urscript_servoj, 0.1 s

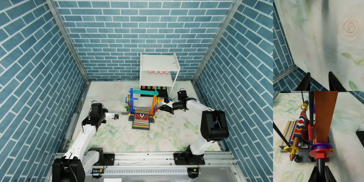R joints 3 98 60 -34 -59 -72, 329 -145 119, 12 86 -49, 99 -11 5, 13. L joints -3 59 36 -25 2 93, 293 285 118, 66 -7 -75, -74 8 -66, 32. Camera -122 58 892, 63 -1 -78, -1 -100 0
servoj([0.0470, 1.7048, 1.0475, -0.5959, -1.0267, -1.2644]) # right
rq_move(218) # right
servoj([-0.0462, 1.0321, 0.6267, -0.4392, 0.0340, 1.6164]) # left
rq_move(165) # left

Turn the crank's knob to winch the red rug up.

servoj([0.0583, 1.6826, 0.9922, -0.5874, -1.0186, -1.2502]) # right
rq_move(255) # right
rq_move(164) # left
